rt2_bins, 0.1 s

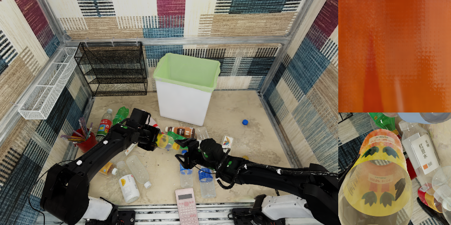R 239 18 174, 54 75 -39, -55 -3 -83, 68. L 301 107 151, 33 -49 -81, 79 -33 52, 53. Camera -119 49 868, 63 0 -78, -2 -100 -2

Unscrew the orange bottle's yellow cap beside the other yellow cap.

0 128 128 128 128 128 128 179 128 128 128 128 128 128 128
